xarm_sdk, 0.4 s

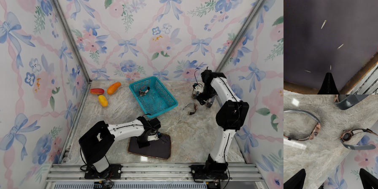R 430 -377 147, 7 -32 -95, 55 -78 30, 92. L 151 84 49, 0 0 -100, -97 -24 0, 0. Camera -125 106 871, 63 -2 -77, 0 -100 2
right.set_servo_cartesian([429.8, -377.0, 146.9, 162.5, 7.1, 33.1])
right.set_gripper_position(842)
left.set_servo_cartesian([151.5, 84.0, 49.2, -179.9, 0.2, -76.2])
left.set_gripper_position(0)

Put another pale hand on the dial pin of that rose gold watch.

right.set_servo_cartesian([439.8, -378.0, 146.1, 164.6, 13.3, 55.2])
right.set_gripper_position(846)
left.set_servo_cartesian([151.3, 84.2, 49.0, -180.0, 0.2, -76.2])
